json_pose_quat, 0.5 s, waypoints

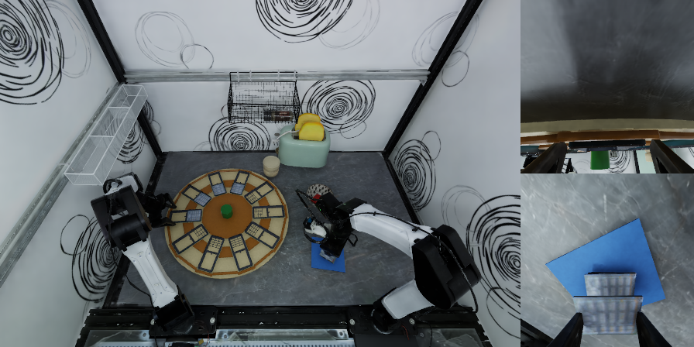R 218 -182 65, 0 -1 -100, 83 -56 0, 51. L 364 420 39, 10 -50 -86, 99 14 3, 74. Camera -123 66 885, 64 0 -77, 0 -100 0
{"right": {"position": [0.218, -0.182, 0.065], "rotation": [0.002, 0.884, 0.467, -0.003], "gripper": 0.051}, "left": {"position": [0.364, 0.420, 0.039], "rotation": [0.212, 0.634, 0.726, -0.162], "gripper": 0.074}}

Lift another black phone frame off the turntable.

{"right": {"position": [0.218, -0.183, 0.065], "rotation": [0.002, 0.884, 0.468, -0.003], "gripper": 0.046}, "left": {"position": [0.357, 0.393, 0.078], "rotation": [0.185, 0.647, 0.720, -0.170], "gripper": 0.075}}
